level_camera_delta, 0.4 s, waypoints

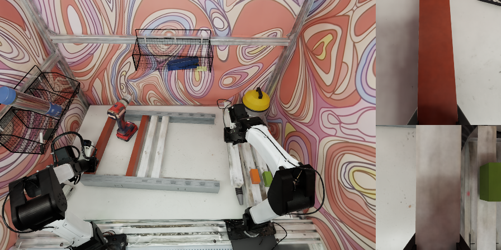R 218 706 502, 2 90 43, 100 -2 -2, 34. L -463 837 444, 3 77 64, 100 0 -5, 30. Camera 872, 1 77 63, 100 -1 0

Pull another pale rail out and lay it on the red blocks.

R598481455500490501466 L503507497498499497470
